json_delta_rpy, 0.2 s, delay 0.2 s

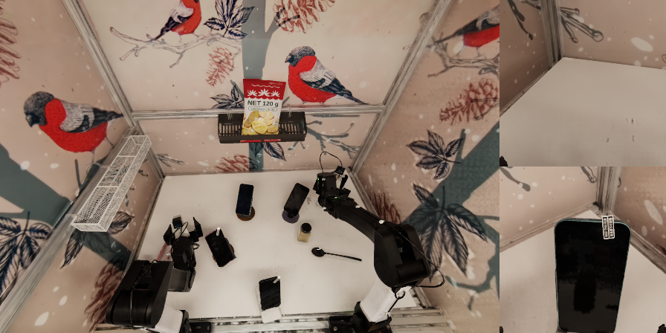R 493 -326 173, 72 -51 -47, -58 -81 0, 93. L 358 346 124, 93 33 -16, 33 -94 -3, 93. Camera -59 63 893, 69 -1 -72, -3 -100 -1

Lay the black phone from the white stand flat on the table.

{"right": {"position": {"x": 0.3, "y": 0.4, "z": 0.3}}}
